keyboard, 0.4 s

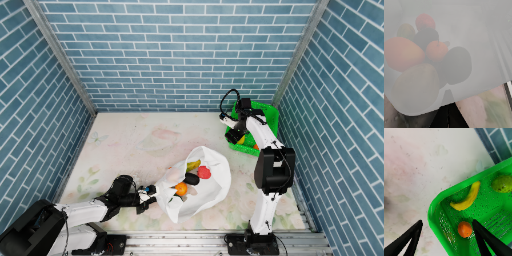R 224 745 582, -6 93 36, 68 -23 70, 87. L -147 845 287, 81 55 20, 23 2 -97, 0. Camera 880, 1 77 64, 100 -1 0

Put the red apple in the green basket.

R> a65 f22 s81 k7 q13 l5
